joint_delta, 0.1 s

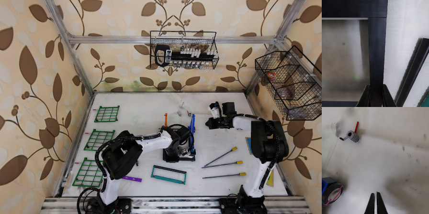R joints 1 112 66 -14 -25 -6, 442 -220 35, 44 44 -78, 32 -89 -32, 2. L joints -53 113 77 -49 3 40, 223 1 32, 0 -11 -99, -100 3 0, 16. Camera -130 63 898, 63 0 -77, 0 -100 0

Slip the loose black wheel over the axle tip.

R500500500500500500499 L509468458464470490484
